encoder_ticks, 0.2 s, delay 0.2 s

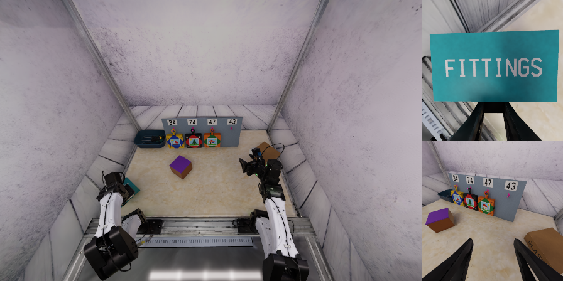R joints -9 41 31 -10 -34 -10, 286 -259 253, 87 41 -27, 42 -91 -1, 64. L joints 33 48 29 -49 -10 -19, 139 429 81, 21 34 -92, 80 -60 -3, 26. Camera -142 -67 893, 66 0 -75, 0 -100 0
1943,2512,2398,1937,1663,1935,64,2421,2599,2374,1487,1934,1833,26

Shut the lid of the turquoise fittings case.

1943,2512,2398,1937,1663,1935,65,2420,2597,2373,1491,1938,1816,42
